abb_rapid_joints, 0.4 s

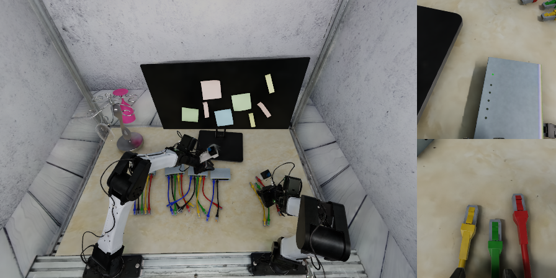R joints -16 81 19 9 -31 -33, 292 -297 24, 64 35 -68, 47 -88 -2, 27. L joints -32 130 90 -12 38 36, 411 -65 53, 10 -77 -63, -99 -14 2, 14. Camera -146 -47 877, 67 -1 -74, -1 -100 -1
T_ROB_R: MoveAbsJ [-15.8,81.5,18.6,9.3,-31.1,-32.9], vmax, fine, tool0;
T_ROB_R: g_MoveTo 26.9;
T_ROB_L: MoveAbsJ [-31.9,129.9,89.6,-11.8,37.7,36.0], vmax, fine, tool0;
T_ROB_L: g_MoveTo 14.1;

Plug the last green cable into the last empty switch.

T_ROB_R: MoveAbsJ [-15.7,87.1,18.3,16.9,-30.2,-32.1], vmax, fine, tool0;
T_ROB_R: g_MoveTo 28.0;
T_ROB_L: MoveAbsJ [-31.9,129.8,89.6,-11.8,37.7,36.0], vmax, fine, tool0;
